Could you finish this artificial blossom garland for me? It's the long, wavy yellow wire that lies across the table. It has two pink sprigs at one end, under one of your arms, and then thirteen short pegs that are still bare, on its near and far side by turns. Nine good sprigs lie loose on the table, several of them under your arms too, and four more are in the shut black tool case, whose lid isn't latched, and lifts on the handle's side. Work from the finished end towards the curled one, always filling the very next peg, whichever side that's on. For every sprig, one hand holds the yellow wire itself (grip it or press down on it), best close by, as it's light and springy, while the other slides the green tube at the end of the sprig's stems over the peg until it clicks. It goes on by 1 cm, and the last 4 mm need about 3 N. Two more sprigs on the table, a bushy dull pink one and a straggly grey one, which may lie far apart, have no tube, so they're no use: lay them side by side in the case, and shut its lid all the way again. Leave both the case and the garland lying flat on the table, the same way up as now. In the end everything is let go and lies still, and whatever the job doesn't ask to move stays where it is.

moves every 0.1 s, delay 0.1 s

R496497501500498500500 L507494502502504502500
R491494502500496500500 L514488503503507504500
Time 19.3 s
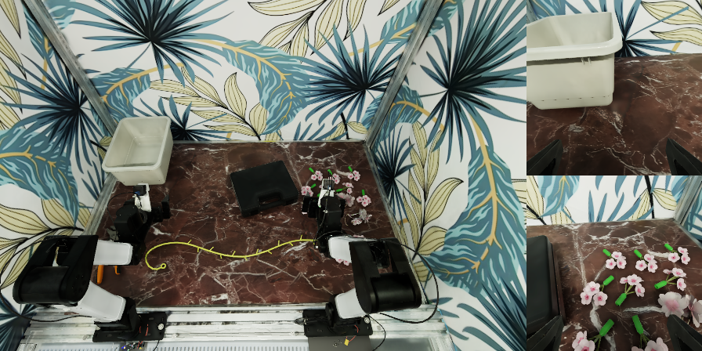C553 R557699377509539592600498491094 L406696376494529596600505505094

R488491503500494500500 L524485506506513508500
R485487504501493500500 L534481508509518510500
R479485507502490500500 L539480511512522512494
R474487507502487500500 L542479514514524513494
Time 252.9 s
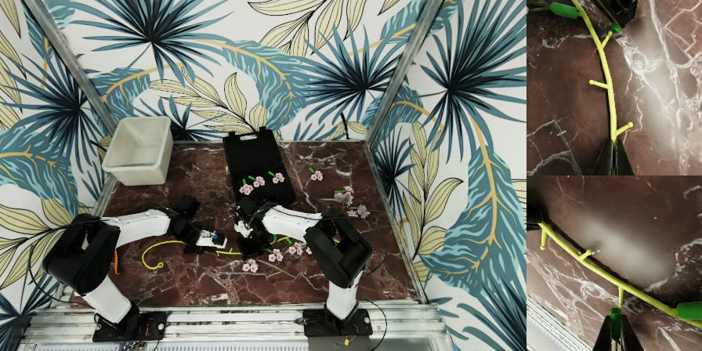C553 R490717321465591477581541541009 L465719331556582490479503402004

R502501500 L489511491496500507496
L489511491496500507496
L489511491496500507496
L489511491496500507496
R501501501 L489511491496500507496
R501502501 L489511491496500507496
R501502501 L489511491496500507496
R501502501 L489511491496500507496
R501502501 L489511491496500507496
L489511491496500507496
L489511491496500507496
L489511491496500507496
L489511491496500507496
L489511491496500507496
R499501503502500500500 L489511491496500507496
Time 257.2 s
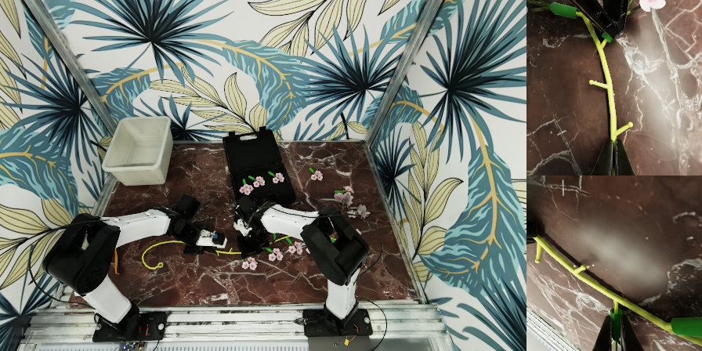C553 R488719325466592479581540542009 L465719331556582491480503402004

R485494526508501506500 L493510477492504505496
R486494524508501506500 L494510476492505505496
R483493528509501507500 L494510474491505504496
R481492531511502508500 L495509472490506504496
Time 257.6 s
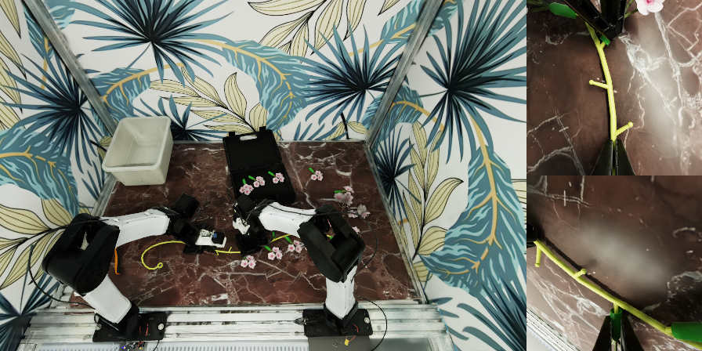C553 R488719326466592478581540543009 L465719331556582491480503402004

R480491534512502509500 L495509471490506504496
R479491536513502510500 L495510469489507504496
R477490539514502510500 L496509468489507503496
R476489541515502511500 L496509466488507503496
R474489544516502511500 L496509465488508503496
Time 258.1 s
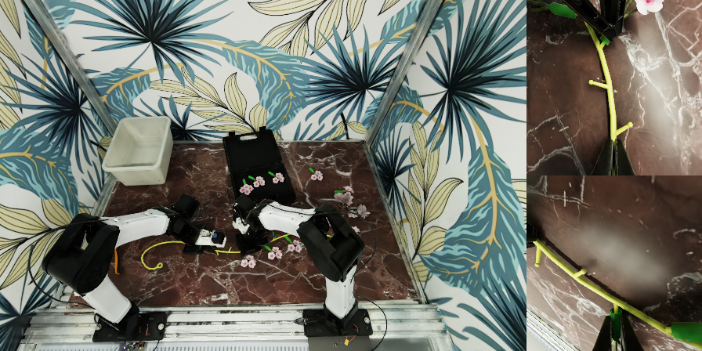C553 R488719326466592478581540543009 L465719331556582491481503402004

R474489544516503511500 L496509464488508503496
R474489543516503511500 L497509464488508503496
R475489543516503511500 L497509464488508503496
R475489543516503511500 L497509464488508503496
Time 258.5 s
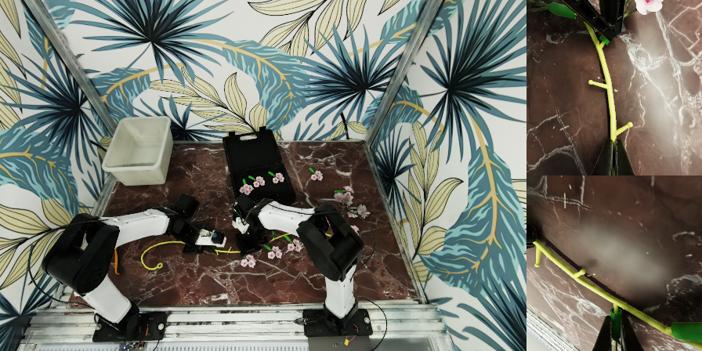C553 R488719326466592478581540543009 L464719331556582491481503402004

R475489543516503511500 L497509464488508503496
R475489543516503511500 L497509464488508503496
R475489543516503511500 L497509464488508503496
R475489543516503511500 L497509464488508503496
R475489543516503511500 L497509464488508503496
R478490536514502510500 L496509467489507503496
R482491529511502509500 L495510471490506504496
R488493518507502506500 L494510476492505505496
R494495507503501504500 L493511481493504506496
R498497499499501502500 L491511485495503506496
R503498490496501500500 L491511489496501507496
R504499491497501500512 L491511489496502507496
R504499492497501500512 L491511489496502507496
R504498491497501499508 L491511489496502507496
R505498491496501499500 L491511489496502507496
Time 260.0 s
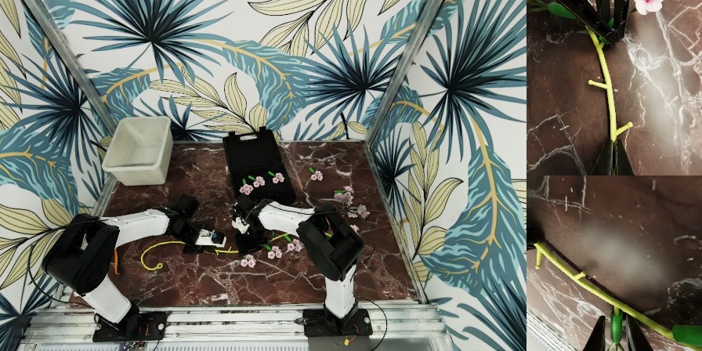C553 R487719326465591478581541543020 L464719331556582492481503402004

R505497491496501499500 L491511489496502507496
R505497492496501499500 L491511489496502507496
R509486494496501499500 L491511489496502507496
R513475497497501499500 L491511489496502507496
R518463503498504499500 L491511489496502507496
R519457508499506499500 L491511489496502507496
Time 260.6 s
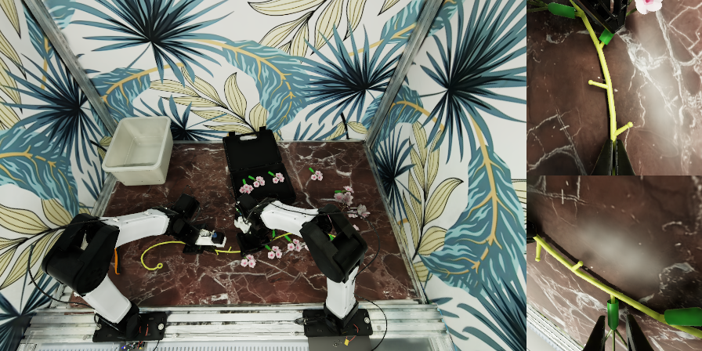C553 R490716326466591478582540541020 L464719331556582492481503402004

R516461508499506499500 L491511489496502507496
R524473511499512496500 L491511489496502505496
R532485514498517494500 L491511489495502503496
R528493511498515494500 L492511489495502503496
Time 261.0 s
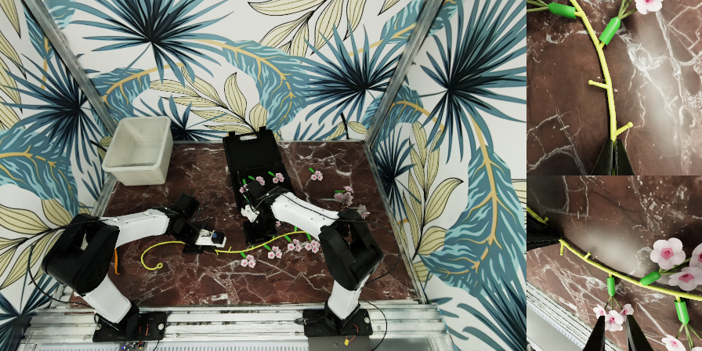C553 R496705332464592484586540532020 L464719331556582491481503402004

R530497514498518494500 L492511488494502500496
R533500515498520494500 L492511488494502497496
R526501509498516495500 L492512488494502498496
R530500513499518495500 L493512489494502497496
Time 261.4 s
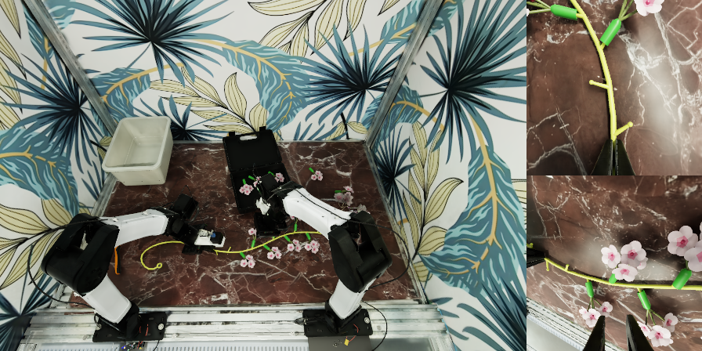C553 R505704339465593492592536514020 L464719331559580491481503402004

R531500517499520495500 L495512489493502496496
R524500513499516496500 L494512489493502497496
R528500517500518495500 L495512489494502498496
R530500518500520494500 L496512489494502500496
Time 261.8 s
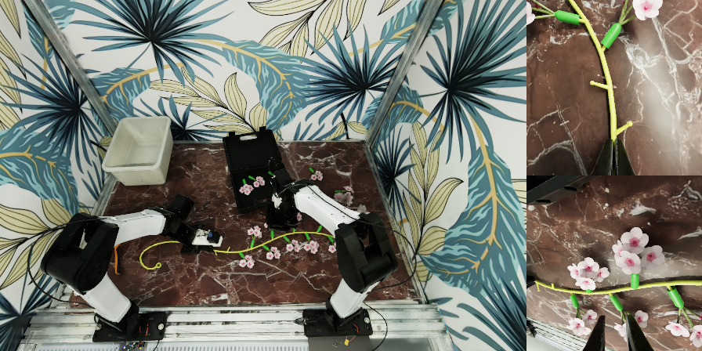C553 R513704345468595498595532497020 L463719331562578490481503402004

R524499513500516496500 L496512489494502501496
R528499517499519495500 L496512489494502501496
R531498520499520495500 L496512489494502501496
R524498516499516496500 L496512489494502502496
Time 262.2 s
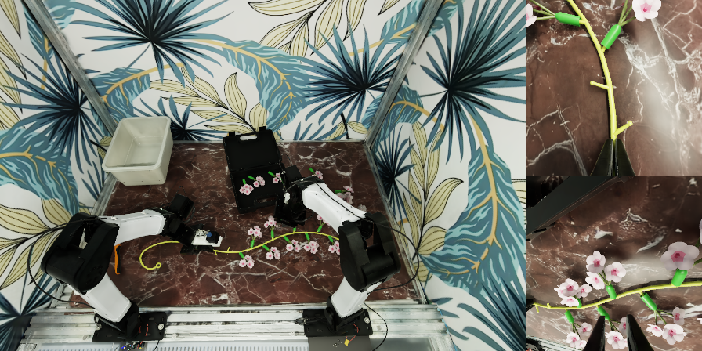C553 R520704350472596503594528480020 L463719331563577490481504402004

R527498520499518495500 L496512489494502502496
R529499522499520495500 L496512489494502502496
R523500517498516496500 L496512489494502502496
R527503519497519495500 L496512489494502502496
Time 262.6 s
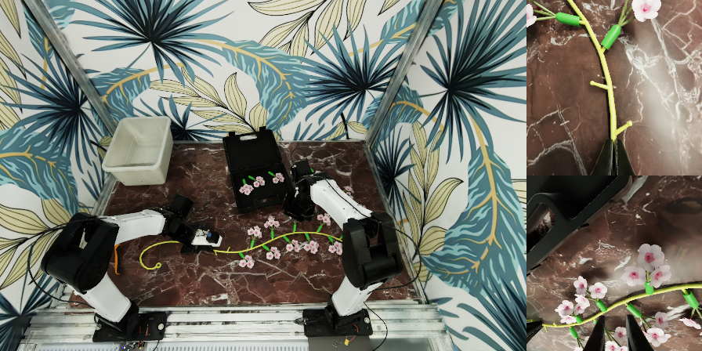C553 R529703357476596510589526463020 L463719331563577490481504402004

R530504520495521494500 L496512489494502502496
R524504516496517495500 L496512489494502502496
R529504517495519495500 L496512489494502502496
R532504518495521495500 L496512489494502502496
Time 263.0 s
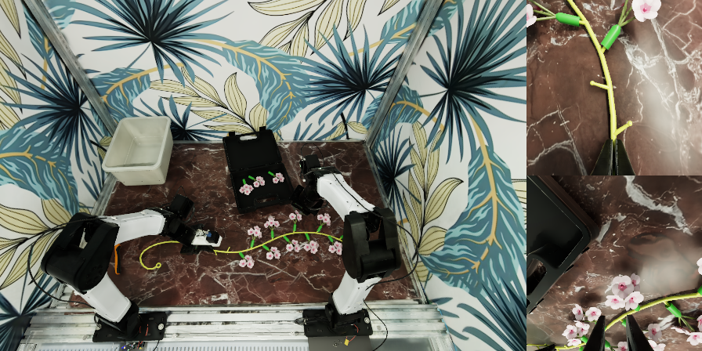C553 R536703363481597513582523447020 L463719331563577490481504402004

R525504515495517496500 L496512489494501502496
R529504516494519495500 L496512489494501502496
R531504516493521495500 L496512489494501502496
R524504513494517496500 L496512489494502502496
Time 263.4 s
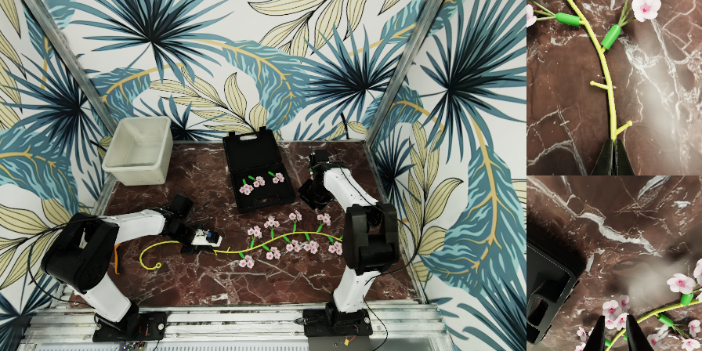C553 R544703370487598515571520432020 L463719331563577490481504402004

R529506514493519496500 L496512489494502502496
R532506514492521496500 L496512489495502502496
R525505512493517496500 L496512489494502502496
R529506512493519496500 L496513489494501502496
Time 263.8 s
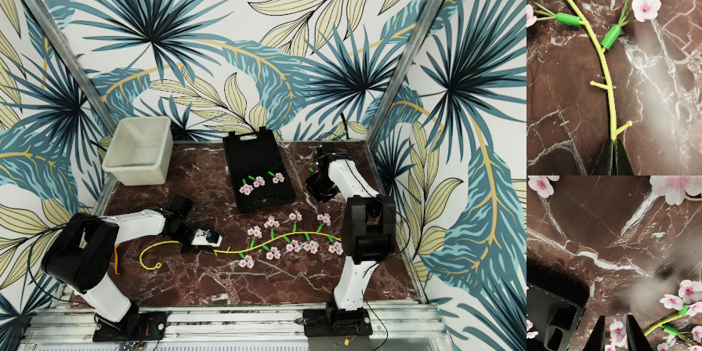C553 R551702377491599515559517421020 L463719331563577490481504402004

R531506512491521496500 L496512489494501502496
R525506510492517497500 L496512489494502502496
R529507512492519496500 L496513489494502502496
R532508509490522496500 L496513489494501502496
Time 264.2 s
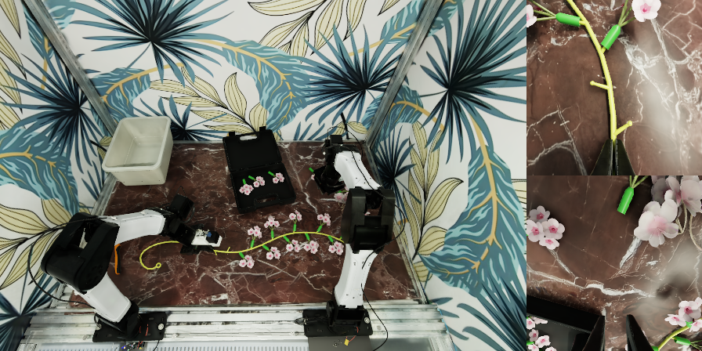C553 R559702384496599514544514411020 L463719331563577490481504402004

R525507508491518497500 L496512489495502502496
R526512507491518497500 L496512489494501502496
R524516502490517498500 L496512489494502502496
R523517505490517498500 L496512489495502502496
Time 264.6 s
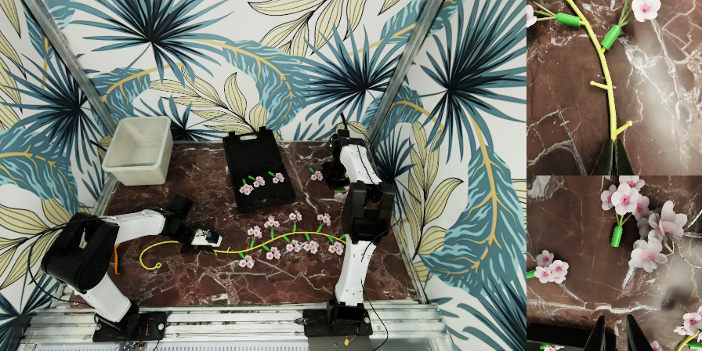C553 R568703390500599511525510404020 L463719331563577490481504402004

R519516502491513498500 L496512489495502502496
R515517498491511498500 L496512489495502502496
R511517496492508499500 L496512489494501502496
R511517497493508499500 L496512489494501502496
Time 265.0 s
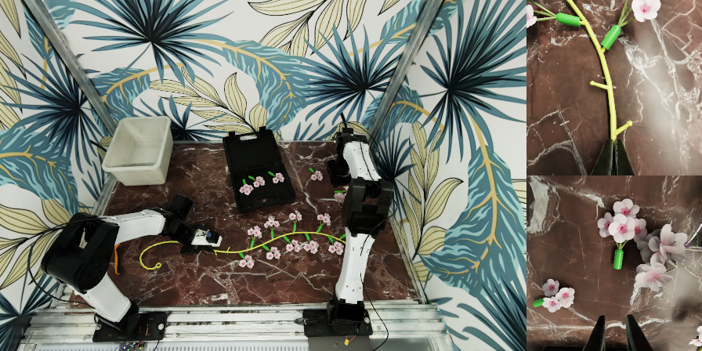C553 R572705394501600508514508401020 L463719331563577490481504402004

R511517497493507499500 L496513489494501502496
R510516497493506499500 L496512489495501502496
R509516498494505498500 L496512489495501502496
R508516497494505498500 L496512489494502502496
